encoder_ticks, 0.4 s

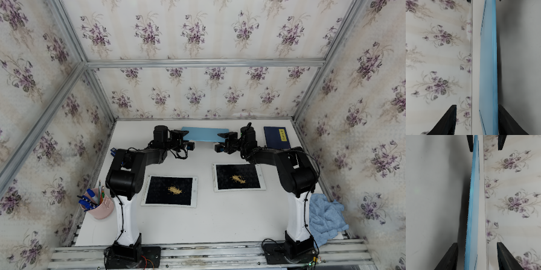R joints 16 123 71 26 -29 -81, 511 -63 92, 62 69 -38, 51 2 86, 44. L joints -11 122 70 27 31 84, 526 109 101, 66 -67 -34, -46 0 -89, 43. Camera -129 56 882, 65 -3 -76, -3 -100 2
2236,3447,2859,2339,1721,1126,44,1920,3431,2846,2358,2406,3001,43

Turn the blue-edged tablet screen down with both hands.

2246,3484,2785,2474,1810,1138,60,1906,3462,2754,2465,2339,2992,60
